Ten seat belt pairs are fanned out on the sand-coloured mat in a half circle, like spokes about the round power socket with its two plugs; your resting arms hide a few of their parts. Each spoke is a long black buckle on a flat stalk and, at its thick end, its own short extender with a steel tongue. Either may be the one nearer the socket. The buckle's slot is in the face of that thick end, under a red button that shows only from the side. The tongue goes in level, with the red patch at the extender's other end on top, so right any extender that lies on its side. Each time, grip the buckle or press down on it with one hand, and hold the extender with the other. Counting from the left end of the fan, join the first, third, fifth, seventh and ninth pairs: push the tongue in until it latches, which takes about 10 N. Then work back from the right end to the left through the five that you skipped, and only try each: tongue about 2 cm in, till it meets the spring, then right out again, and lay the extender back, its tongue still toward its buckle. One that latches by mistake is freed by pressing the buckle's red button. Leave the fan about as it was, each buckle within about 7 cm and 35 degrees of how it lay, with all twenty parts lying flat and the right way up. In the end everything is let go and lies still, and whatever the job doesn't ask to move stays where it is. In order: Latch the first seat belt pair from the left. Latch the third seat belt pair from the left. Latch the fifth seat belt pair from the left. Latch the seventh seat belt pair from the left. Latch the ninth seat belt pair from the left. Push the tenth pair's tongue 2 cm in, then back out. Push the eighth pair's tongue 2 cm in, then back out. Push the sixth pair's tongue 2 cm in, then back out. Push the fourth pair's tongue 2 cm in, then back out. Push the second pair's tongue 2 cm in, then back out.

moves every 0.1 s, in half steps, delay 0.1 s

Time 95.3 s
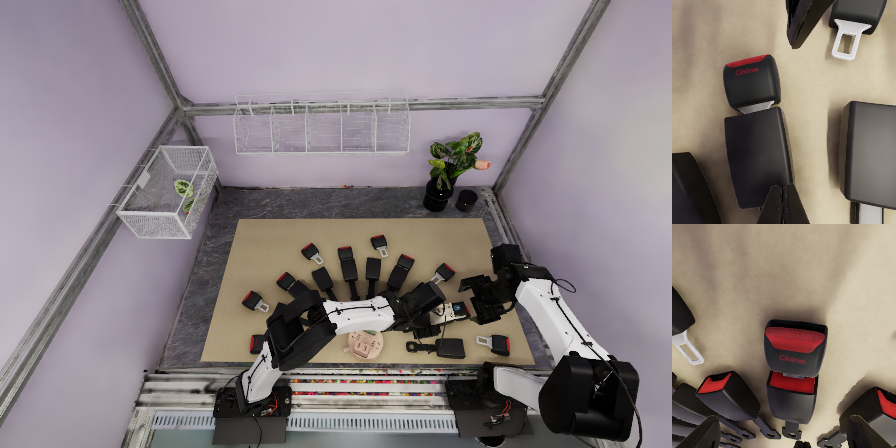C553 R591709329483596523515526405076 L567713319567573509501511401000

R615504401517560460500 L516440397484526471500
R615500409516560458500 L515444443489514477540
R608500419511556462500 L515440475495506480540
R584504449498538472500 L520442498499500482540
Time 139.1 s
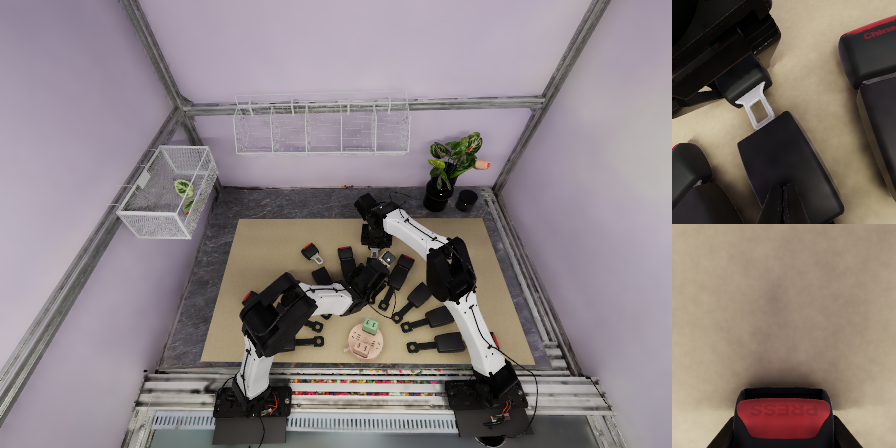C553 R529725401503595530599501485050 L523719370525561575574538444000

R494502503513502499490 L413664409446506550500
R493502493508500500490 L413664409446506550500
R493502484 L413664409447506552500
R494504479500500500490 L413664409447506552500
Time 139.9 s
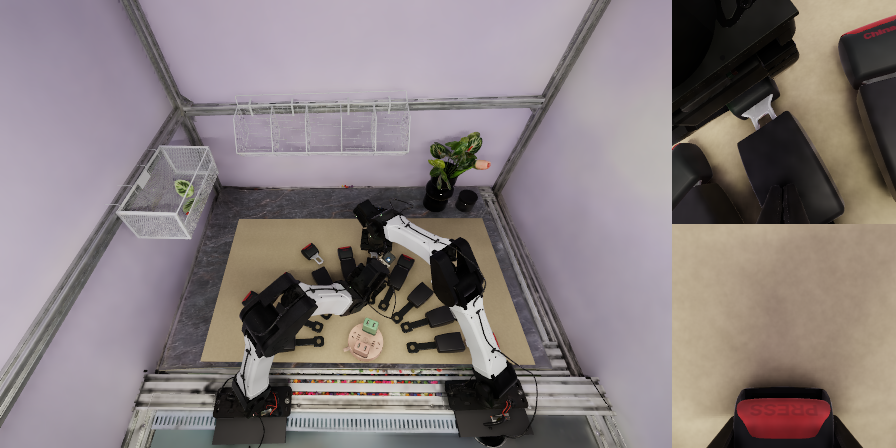C553 R528725395504594533599501485050 L523719370525561575574538444000

R498518436470494498490 L413664409447506552500
R495522428468494497490 L413664409447506552500
R494526418463492496490 L413664409447506552500
R494526418463492496490 L411664411446506550500
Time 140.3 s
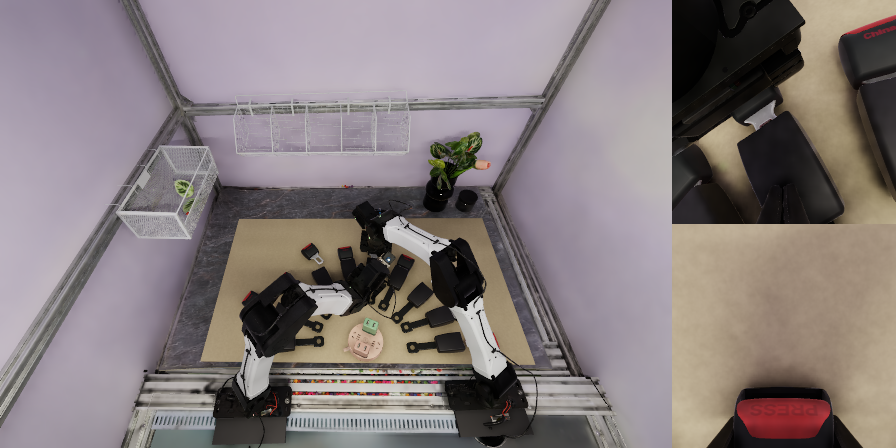C553 R528725394504595532599501485050 L523719370525561575574538444000

R493526422466490496490 L413664409446506550500
R493524425468490495490 L413664409446506550500
R494524426469490496490 L413664409446506550500
R494524426469492496490 L413664409446506550500
R493524425469492496490 L413664409446506550500
R494524426469490496490 L413664409446506550500
R494524426468490495490 L413664409446506550500
R494524429469492496490 L413664409446506550500
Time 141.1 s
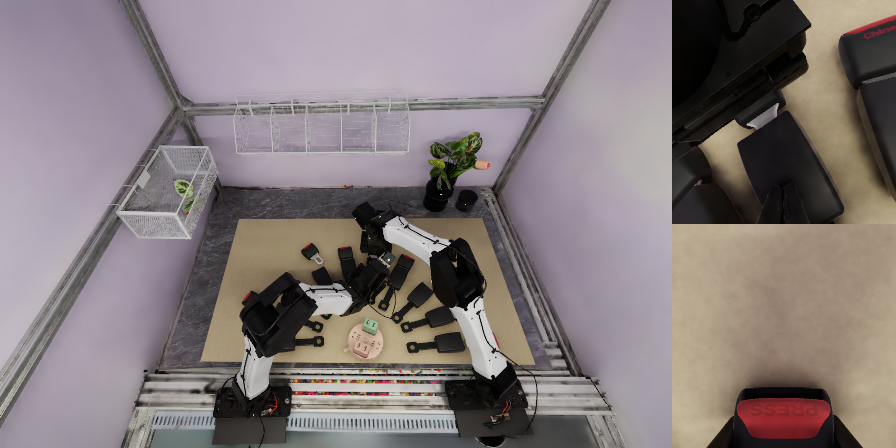C553 R528725393504595531599501485050 L523719370525561575574538444000

R494524429469492496490 L413664409446506550500
R494524429469492496490 L413664409446506550500
R494524429469490496490 L413664409446506550500
R494524426469492496490 L413664409446506550500
R493526425466492496490 L413664409446506550500
R493526419466492496490 L413664409446506550500
R492528415466490496490 L411664411446506550500
R493528413465490497490 L413664409446506550500
R493530411463490496490 L413664409446506550500
R495530412463490496490 L413664409446506550500
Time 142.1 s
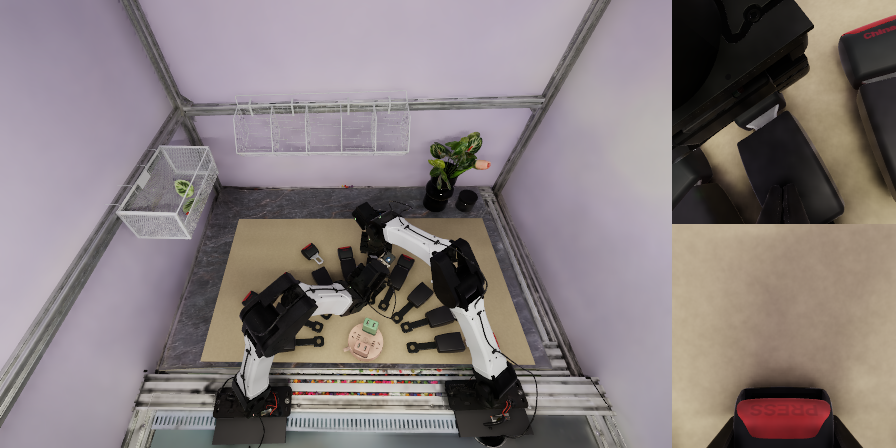C553 R527725393504595531599501485050 L523719370525561575574538444000

R496530416465492495490 L413664409446506550500
R496530416465492495490 L413664409446506550500
R496528416465492495490 L413664409446506550500
R496530416465492495490 L411664411446506550500
R496530416465492495490 L413664409446506550500
R496528416465492495490 L413664409446506550500
R496528416465492495490 L413664409446506550500
R498522445476494495490 L413664409446506550500
R501514472486494497490 L413664409446506550500
R512502513500498497490 L413664409446506550500
R521492555511502498490 L413664409446506550500
R526496569506502497490 L413664409446506550500
R527500579500500497490 L411664411446506550500
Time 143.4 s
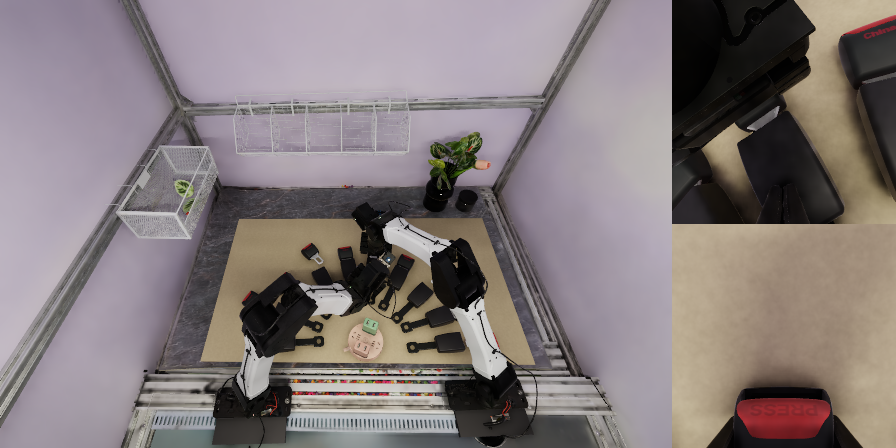C553 R527724394503595532599501486050 L523719370525561575574538445000

R527508579496500496490 L413664409446506550500
R526518566492500497490 L413664409446506550500
R518532537487498495490 L414662411447506549500
R514548515483496494490 L417660414449506548500
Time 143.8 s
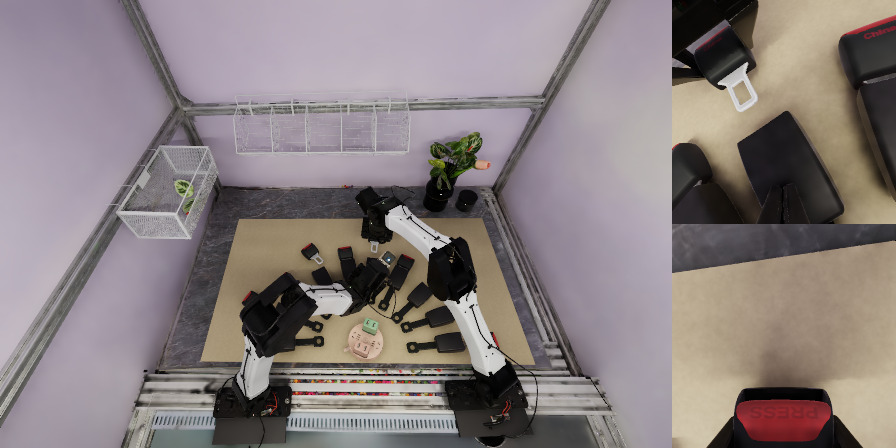C553 R529719407502594535599504484050 L523719370525561575574538445000

R513552502485496495490 L437622436462506535500
R513544505490498495490 L459580459475504523500
R510536507494500497527 L484526482490502507500
R509534513497500497527 L507474507504500493500
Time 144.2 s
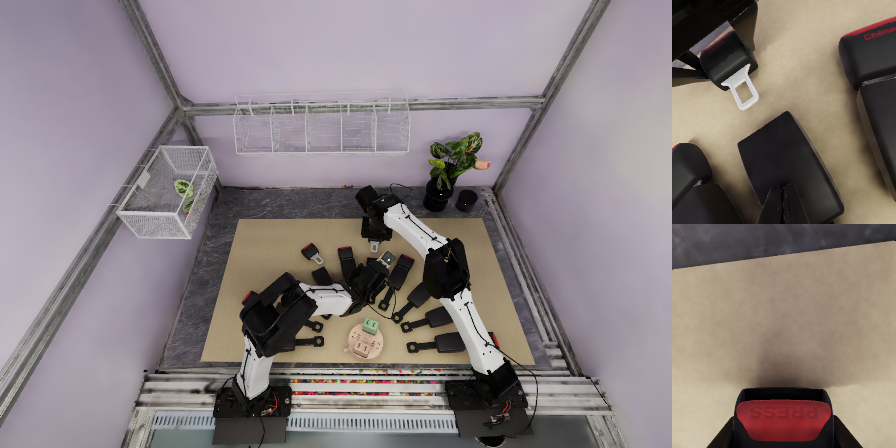C553 R529721406502595531599502486056 L523719370525561575574537445000

R509532513497500497520 L501452501506498492500
R511532512 L494432497506496489500
R511504512500500500500 L474436486497484491500
R512478510504500502500 L454440477490472493500
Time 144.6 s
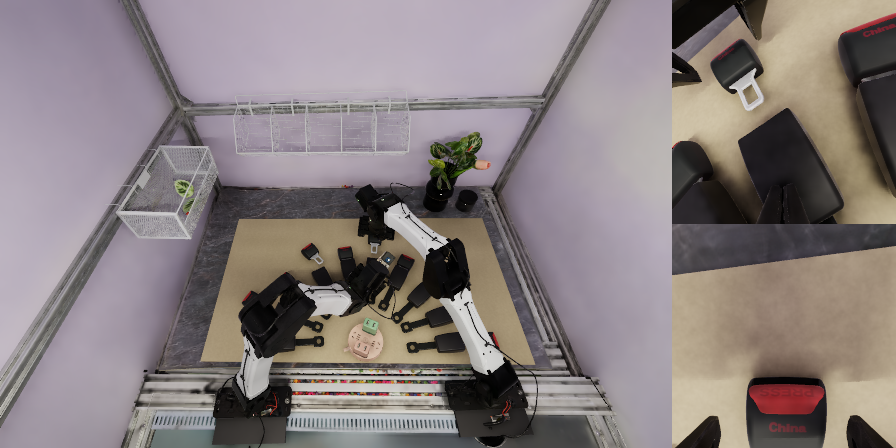C553 R528720407502595532599503486076 L522717369525562574575537445000

R514444509510500505500 L418456465476448495500
R514408509515500508500 L388472454465430500500
R511410515517500509500 L372470450453414497500
R506434519515500508500 L364460454448402494500
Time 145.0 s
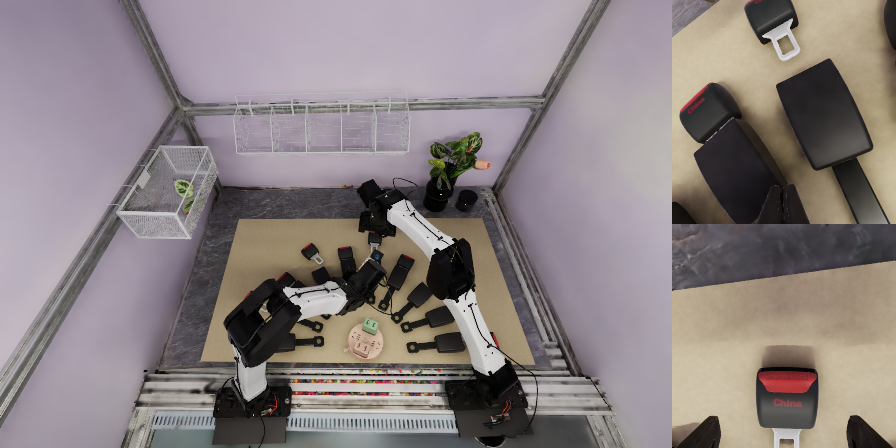C553 R528705407497592540599509486076 L506716362501577563589529464000

R504478513513496502500 L367454471447398487500
R501504510513492499500 L373456479444398481500
R498508472519478494460 L388466495443402474500
R489494442529468490460 L402478509440406468500
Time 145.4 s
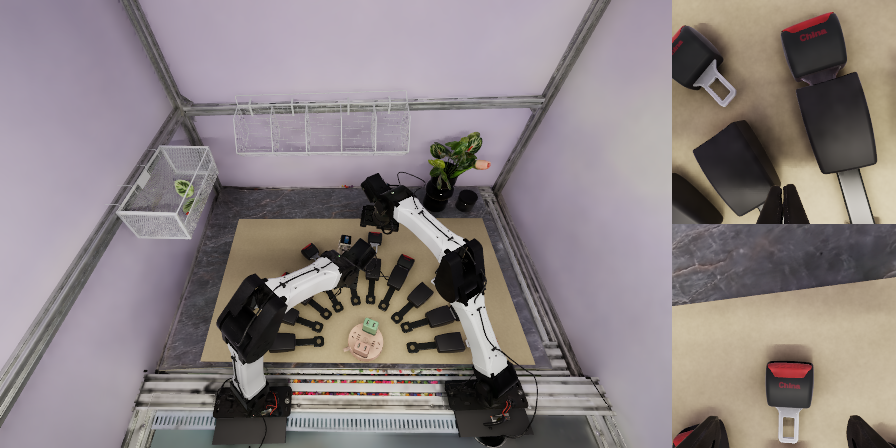C553 R529705404496591541599509489058 L490710365485590542599516502000

R461482400537452487460 L414490531440412463500
R433468387547442489463 L423492547443416460500
R402476389548434490472 L436486560455424457540
R386486398547432489495 L448482567465434459540
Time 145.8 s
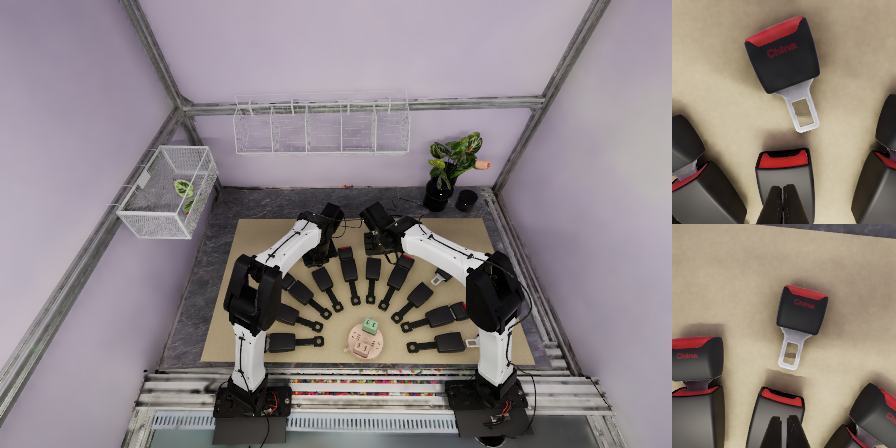C553 R522703377488586550598502520000 L475710378491599512590503544014

R363496423544434492500 L467482553477452469540
R349502435543436493500 L480482540487468477540
R350504462537446496500 L497482514492482488534
R359512481531454498500 L504482504496492493515
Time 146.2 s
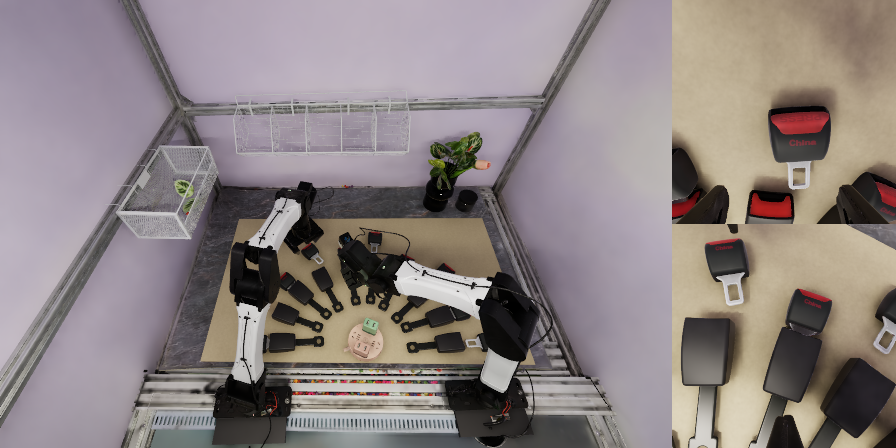C553 R499701359468576556583494555000 L467710389503600504578495563078

R399530506520472495500 L508486500
R430536522514484495500 L508494503
R461536531509496495500 L510504507
R475536534504500496500 L509510513
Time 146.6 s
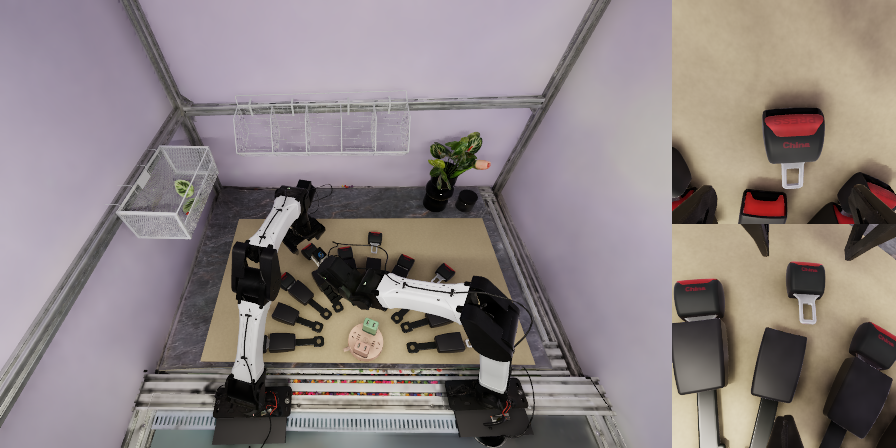C553 R487705356462574556575489566000 L468711390504600503577495563079

R482538533503502494500 L509510516500498500500
R486542532503504494500 L511506520
R488536528503502494500 L509496516
R491530528 L508488509
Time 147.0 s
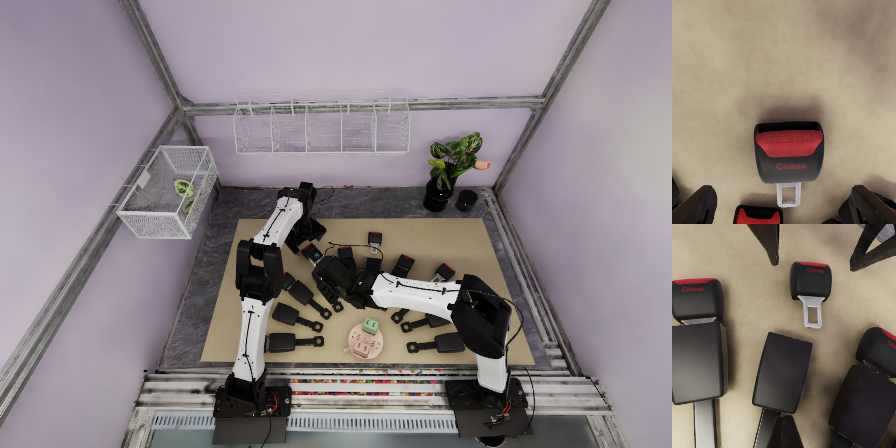C553 R486707356463575555574488566000 L469716392504600501577497563079

R491524528 L507484504
R491520528 L507482504
R491522528 L507482504
R494520522 L507482504
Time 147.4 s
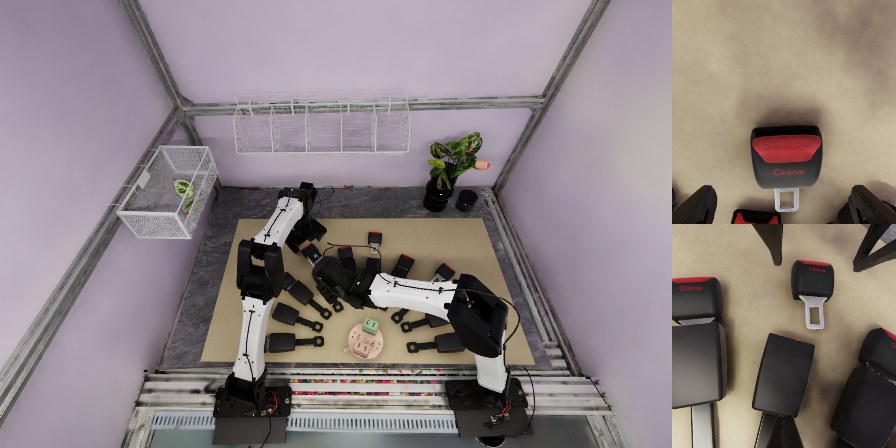C553 R484709358464575556574487566000 L469715392504600502577496564079

R498514515 L507484502
R502504511 L503490497
R500496508 L502494496
R500496503 L500494497
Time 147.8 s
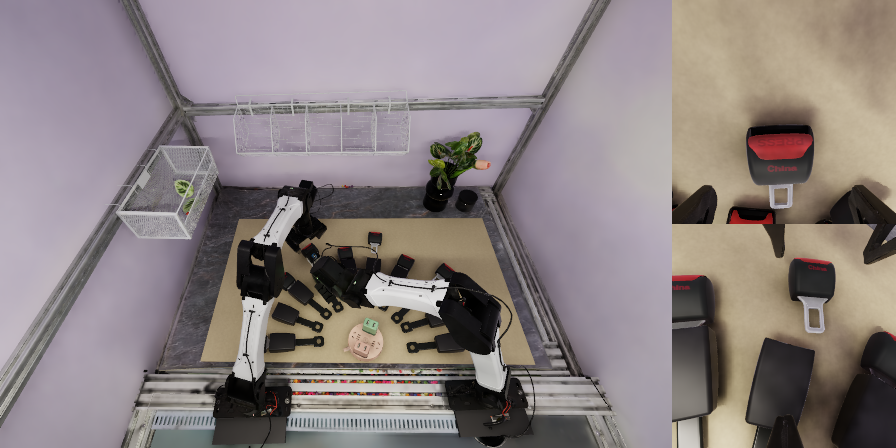C553 R484711359465574557574485565000 L469714393504600503576495565079

L499494499
L500496500
hold
hold
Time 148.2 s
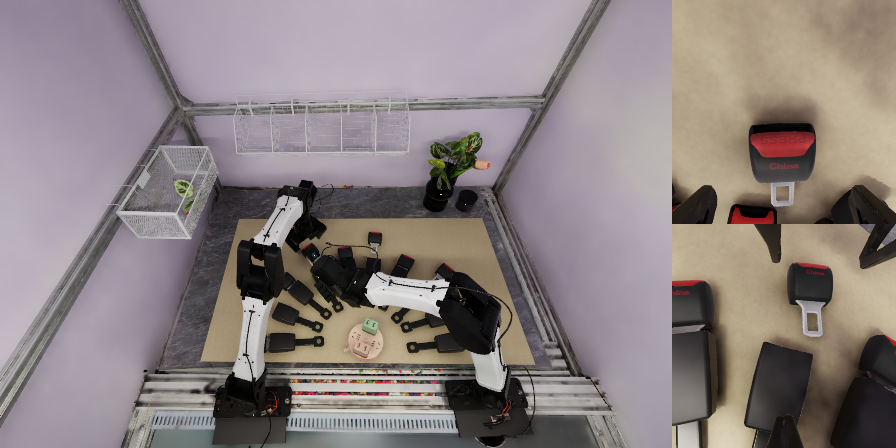C553 R484710360464574557574486565000 L469714393504600502576496565079

R501504499
R503508497497502497500 L503500500500500500500
R501514501496502496500 L509506497499498501500
R500522506493502493500 L513514496
R500530508495502491500 L512526495494500503500
R503536506493502490500 L509538495491500503500
R504536502493502493500 L502552496487500504500
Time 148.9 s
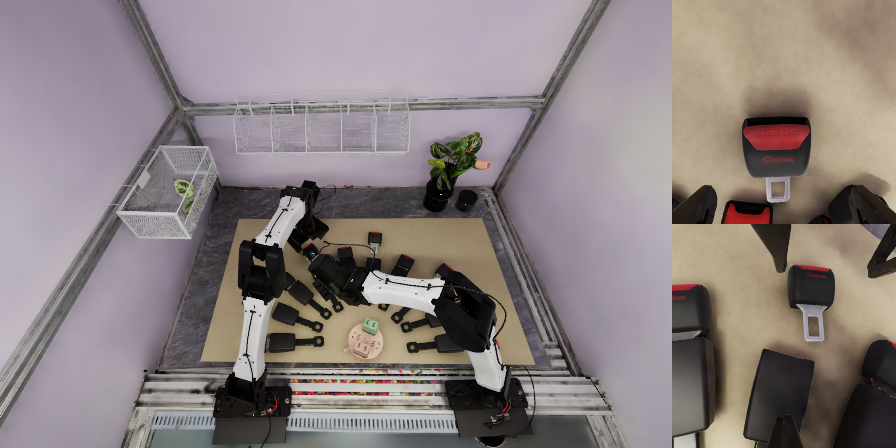C553 R483713361466575557575485565000 L471715392504600502576496564079

R504530499496500496500 L500560497487500504500
R504526499 L497558497487500504500
R504524499 L499550496490500504500
R506530495 L497536500491500503500
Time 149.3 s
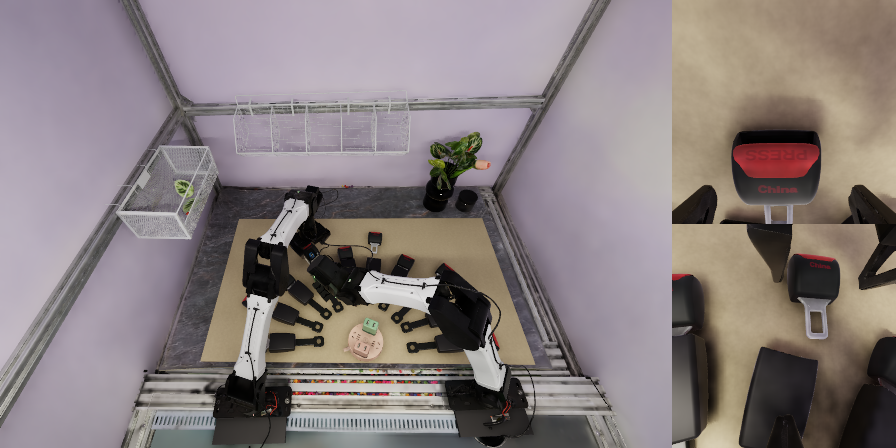C553 R483714362467575557575485565000 L472722391502600496576501564079

R509536492495500494500 L496528501494500503500
R516548485490500490500 L494520503
R523554481488500487500 L494518497
R526554478486500485500 L494516497
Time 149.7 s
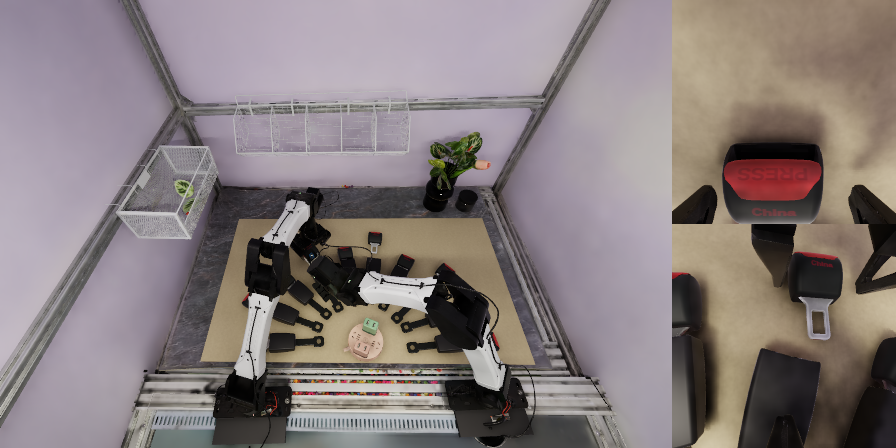C553 R483717362468576556575484565000 L472723392502600495576501564079

R529554476486498485500 L494518497
R526548478488498487500 L494518497
R523542481489498488500 L494518497
R518536484490498490500 L494516497
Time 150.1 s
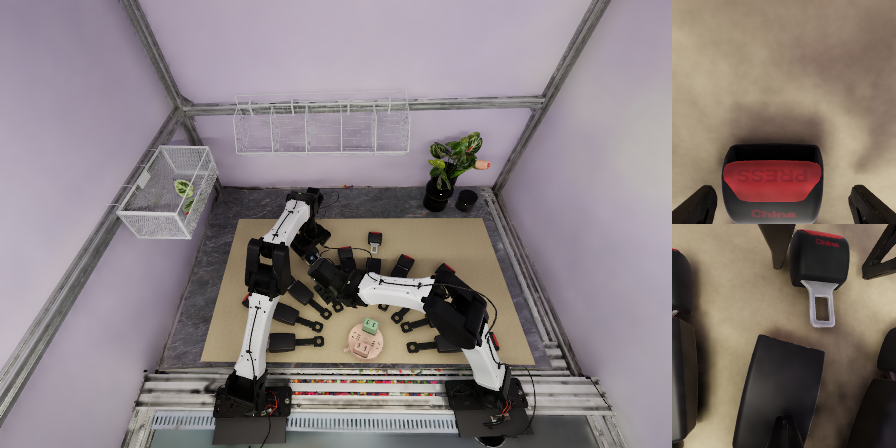C553 R484720361470578555574483565000 L472724392502600495576502564079

R516532485490500493500 L494510497
R515532484490500493500 L496502498
R515530484490498493500 L496498501
R513528485492498494500
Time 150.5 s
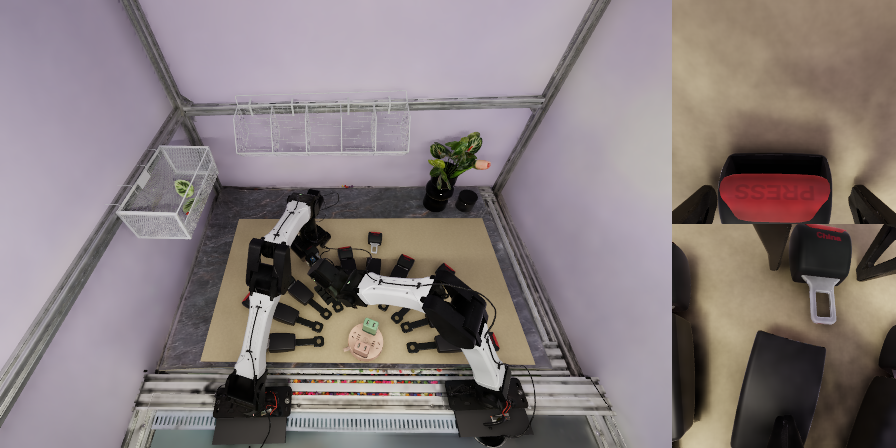C553 R485720361470578555574483565000 L471726391501600493576504564079

R513528485493498493500
R515528486493500493500
R515528486493500493500
R513528485492498494500
R513528485492498494500
R513528485493498493500
R515528486493500493500
R518530484492498491500 L499500499500500500460
R518534481489498491500 L499500499500500500460
R528548474485498487500 L499500496499500501472
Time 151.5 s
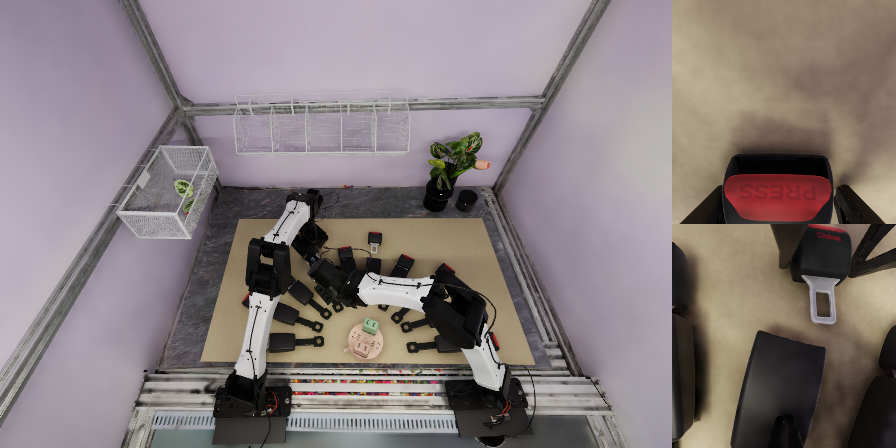C553 R485720361470578555574483565000 L471725391501600493576504564050

R537562466481498480500 L502500496500500500484
R551580458475498474500 L502492496500502500484
R561598448471496469500 L502484496501504499484
R571612442466496463500 L499480499501514499490
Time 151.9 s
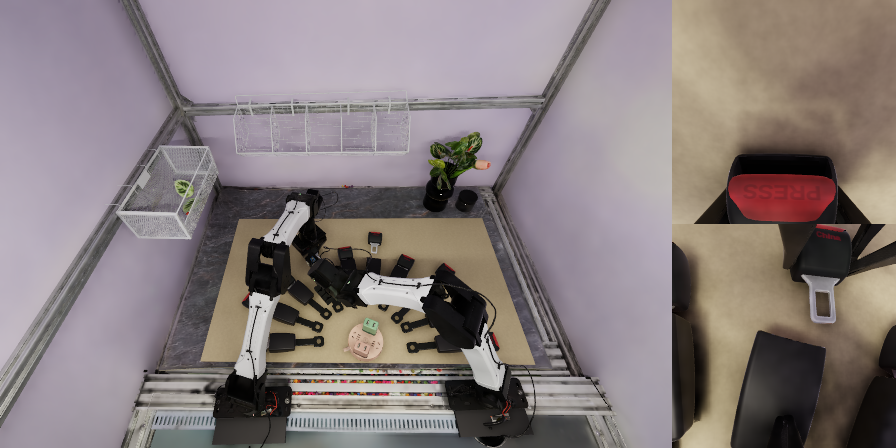C553 R485720361470578555574483565000 L471725391501600493577504564050

R580628434463496458500 L497474500503526497490
R584634432462496456500 L492474497503538497490
R587640430461496455500 L487476498506548497490
R586640431461496455500 L490478498504534499490
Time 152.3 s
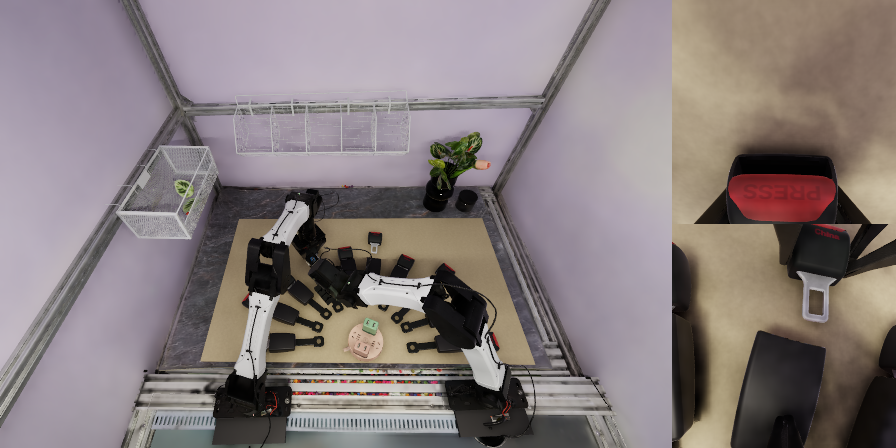C553 R485720361470578555574483565000 L469725391500600492586504550050

R586640431461496455500 L494478497504520499490
R586640431461496455500 L499476499504508499490
R586638431461496455500 L500476497
R586638431461496455500 L500476497
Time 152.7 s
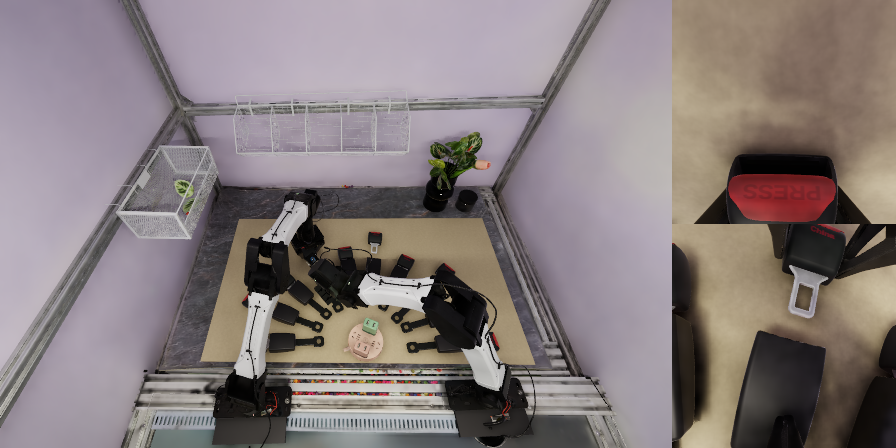C553 R485720361470578555574483565000 L469725391500600492589504545050

R586638431461496455500 L501476499
R586640431461496455500 L502476496
R586640431461496455500 L504476493
R586638431461496455500 L506478492
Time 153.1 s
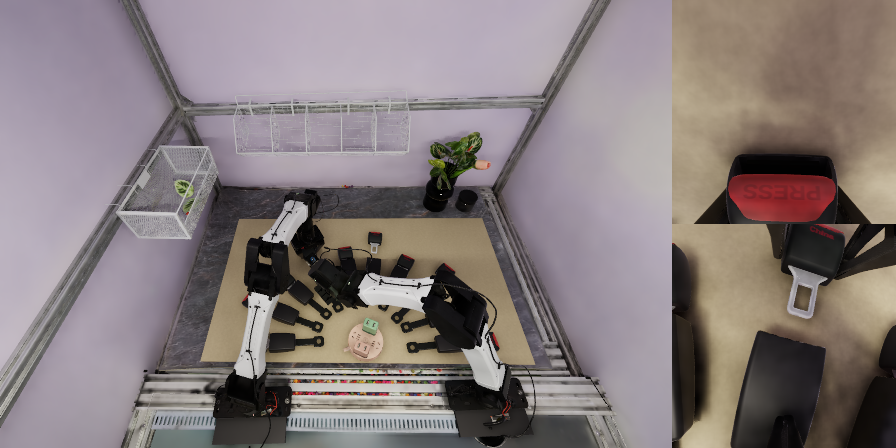C553 R485720361470578555574483565000 L468725390499600491589504545050

R586638431461496455500 L507484496507500499490
R586640431461496455500 L509492497
R586640431461496455500 L510498499506500500490
R586638431461496455500 L513496505
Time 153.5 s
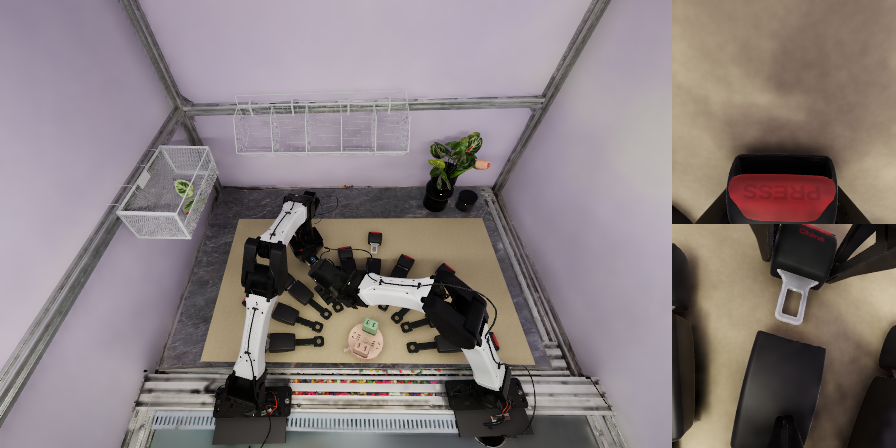C553 R485720361470578555574483565000 L468725387499600490589505545050

R586638431461496455500 L512492508
R586640431461496455500 L510492507
R586638431461496455500 L510492507
R586640431461496455500 L510490507
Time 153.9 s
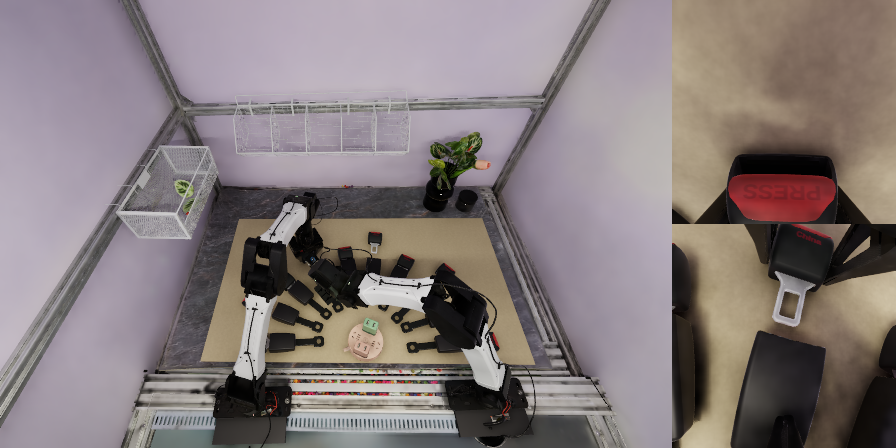C553 R485720361470578555574483565000 L468725387499600491589505545050

R586640431461496455500 L510490507
R586640431461496455500 L507492507
R586638431461496455500 L505492506
R586640431461496455500 L504494502
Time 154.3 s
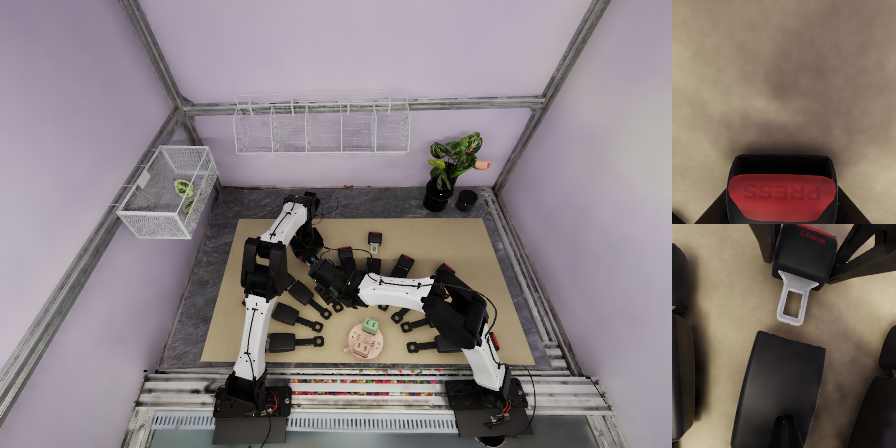C553 R485720361470578555574483565000 L468725388499600493589504545050

R586640431461496455500 L501496501
R586640431461496455500
R586638431461496455500
R586638431461496455500
R586640431461496455500 L500504506503500500490
R586638431461496455500 L501506513508500503490
R586640431461496455500 L503510509511500503490
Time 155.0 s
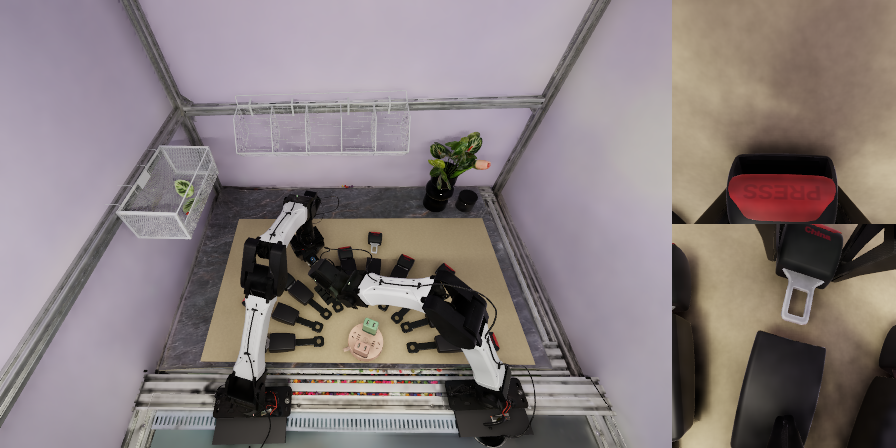C553 R485720361470578555574483565000 L469725389499600495589503545050

R586640431461496455500 L504510502511502503490
R586638431461496455500 L507504493508502503490
R586640431461496455500 L512504489504500502490
R586638431461496455500 L512504486
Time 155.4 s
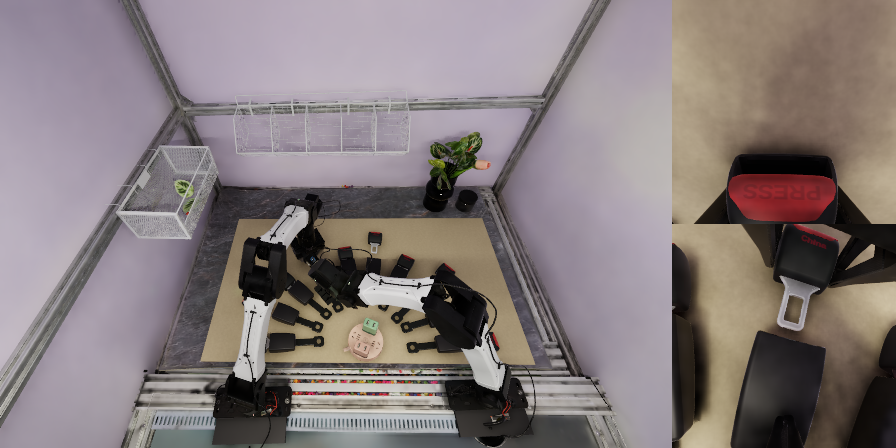C553 R485720361470578555574483565000 L470725387497600498589504545050

R586640431461496455500 L513504482
R586640431461496455500 L514502476
R586640431461496455500 L514504474
R586638431461496455500 L515502469493500496490
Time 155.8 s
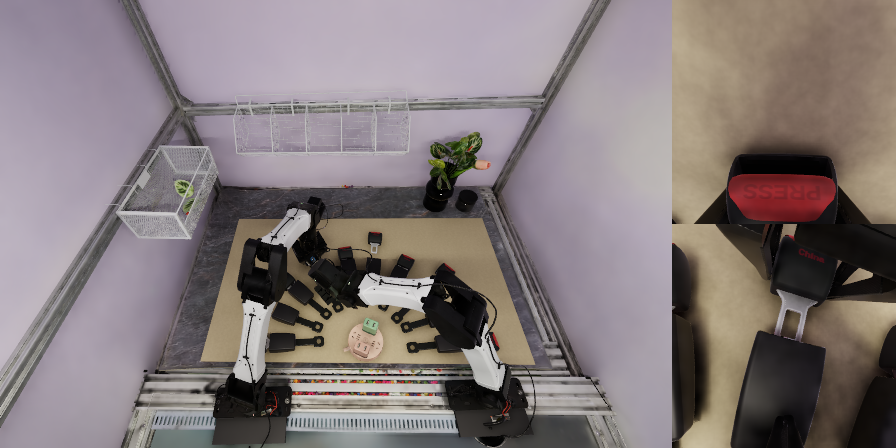C553 R485720361470578555574483565000 L471725384496600499589504545050

R586638431461496455500 L516504461487500495490
R586638431461496455500 L520506448478502494490
R586640431461496455500 L522504436471502492490
R586638431461496455500 L521502431469502490490
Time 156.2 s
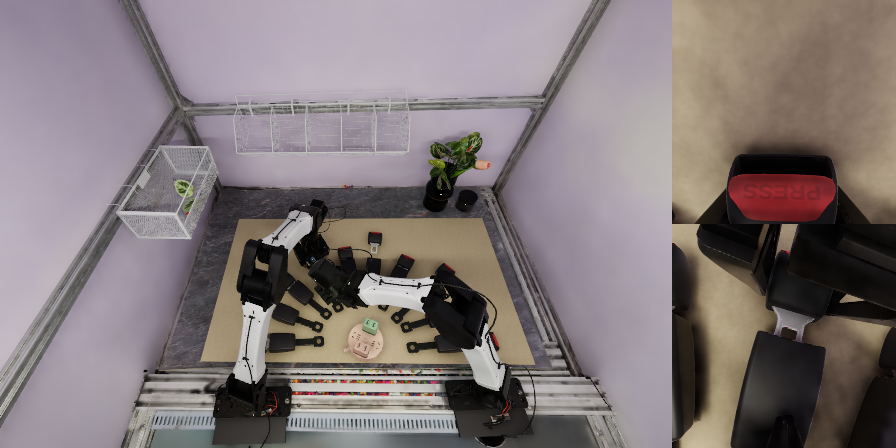C553 R485720361470578555574483565000 L472725381497600497589504545050

R586640431461496455500 L523502419464504490490
R586640431461496455500 L523504419464504490490
R586638431461496455500 L524504417462504492490
R586640431461496455500 L524504420465504492490
R586638431461496455500 L523504422465504492490
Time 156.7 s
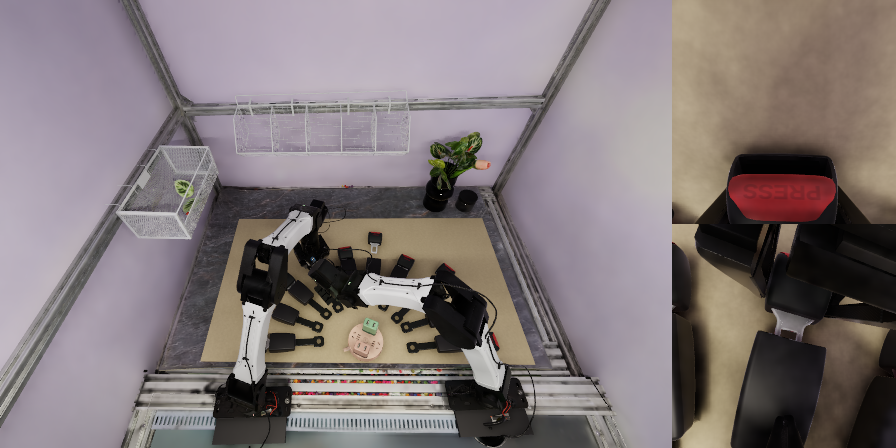C553 R485720361470578555574483565000 L473725381498600496589504545050

R586638431461496455500 L523504424466504493490
R586638431461496455500 L521504426466504493490
R586640431461496455500 L521504426466504493490
R586640431461496455500 L518504428466504493490
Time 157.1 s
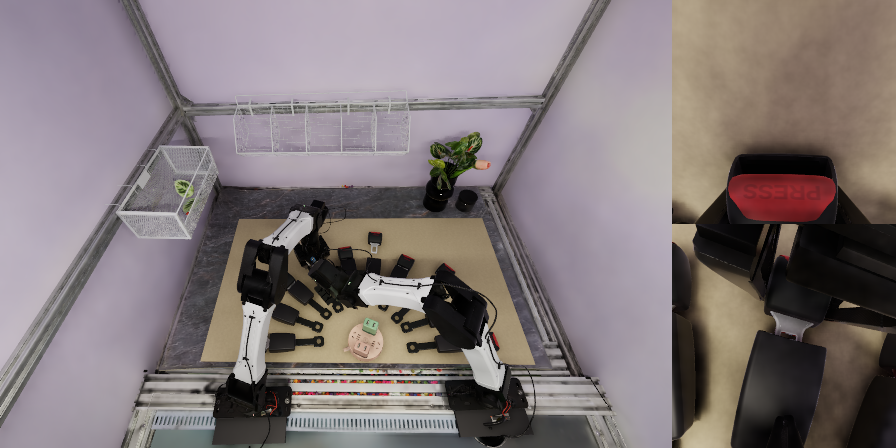C553 R485720361470578555574483565000 L473725380498600495589504545050

R586638431461496455500 L517504430469504493490
R586638431461496455500 L517504430469504493490
R586640431461496455500 L517504430469504493490
R586638431461496455500 L517504430469504493490
R586638431461496455500 L510504455479504495490
R586638431461496455500 L501504480490504498490
R586640431461496455500 L482504516501502501490
R586638431461496455500 L466502554514500503490
R586638431461496455500 L454502565508500503490
R586640431461496455500 L452502572504500502490
R584638432461496455500 L451508570497500500490
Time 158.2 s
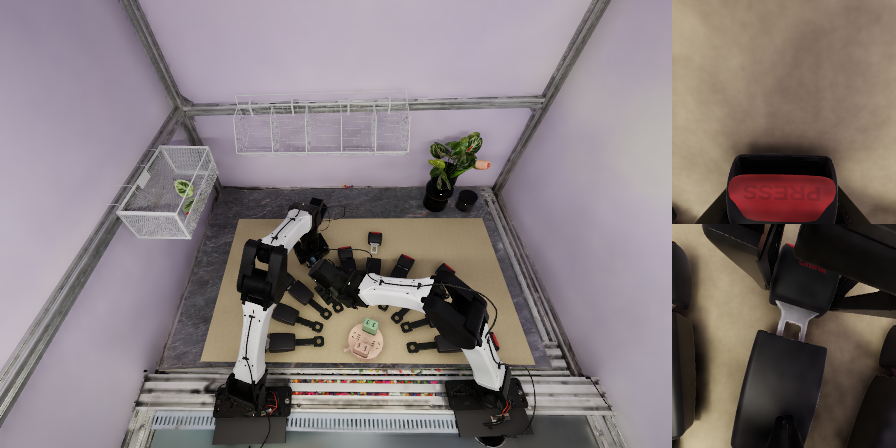C553 R485720361470578555574483565000 L471723386498600498590502544050

R586638434461496455500 L454518559492500500490
R584638435461496455500 L469528531486502499490
R582638435462496456500 L481534509482504498490
R567612449470498465500 L489534497483504499490
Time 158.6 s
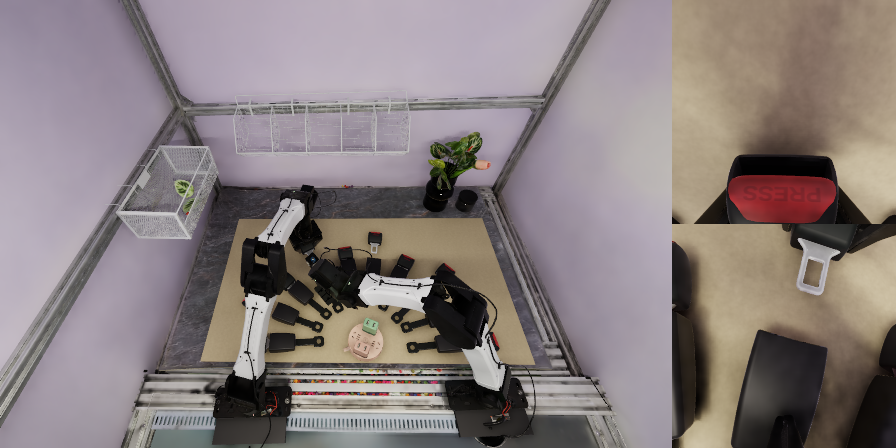C553 R485720361470578555574483565000 L467722394499600498589502545050

R551586464478498474500 L491530503490502501490
R520530487492500491500 L488528508
R493476507505502506500 L488528508
R491448505507500510500 L488528511497500500526
